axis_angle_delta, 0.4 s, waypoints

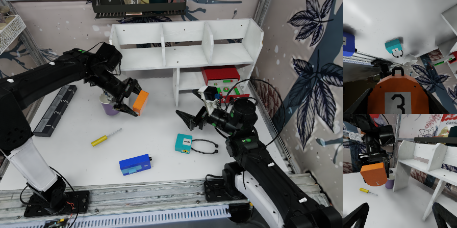R 220 -157 243, 63 77 5, 76 -63 15, 95. L 256 10 209, -14 -69 -71, 86 -44 26, 70. Camera -227 -69 712, 65 -5 -76, -8 -100 -1

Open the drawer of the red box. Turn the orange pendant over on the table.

right position: 0.3 5.4 1.7; rotation: 0.24 -0.80 0.55 9.8; gripper: 9.6
left position: -0.8 -0.8 2.5; rotation: -0.97 0.00 -0.24 6.4; gripper: 2.9
